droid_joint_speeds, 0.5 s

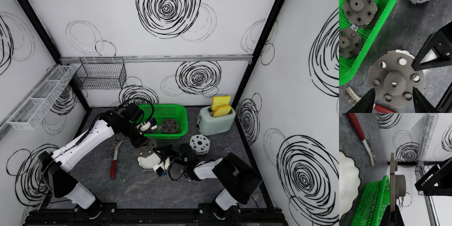R joints 41 88 24 57 -26 -90, 249 14 158, 38 92 -11, 9 8 99, 6. L joints -37 91 91 -69 8 21, 273 72 217, 19 -33 -92, -86 -51 0, 56. Camera -148 -69 882, 67 1 -74, 0 -100 -1

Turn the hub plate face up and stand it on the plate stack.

[-0.01, -0.01, 0.01, -0.02, -0.04, 0.53, 1.00, 0.05, -0.75, -0.74, 0.27, -0.34, -0.64, 0.38]
